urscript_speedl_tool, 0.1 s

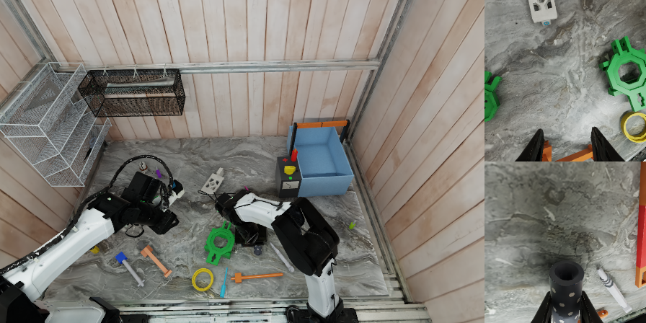R 26 874 351, 27 96 -3, 96 -27 -2, 28. L -248 749 384, 27 90 34, 79 0 -62, 46. Camera 903, -2 78 63, 100 3 0

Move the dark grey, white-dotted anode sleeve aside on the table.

speedl(in_tool([0.187, 0.026, -0.039, 0.04, 0.09, -0.09]), a=5) # right
rq_move(255) # right
speedl(in_tool([0.000, 0.000, 0.000, 0.00, 0.00, 0.00]), a=5) # left
rq_move(128) # left
